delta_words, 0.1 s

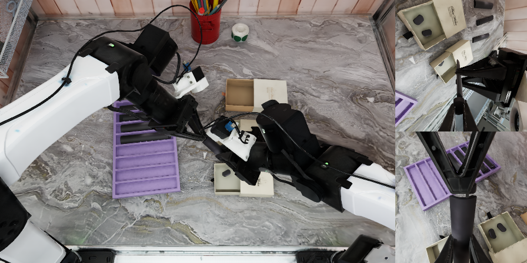R 49 576 202, -66 68 31, 43 1 90, 20. L -4 526 225, 66 71 -25, 65 -70 -29, 11. Camera 693, -1 92 40, 100 1 0

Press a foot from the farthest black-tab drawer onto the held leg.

R left 1 up 2 away 1 tipaway 0 close 20 L right 1 down 4 near 1 tipaway 0 close 11
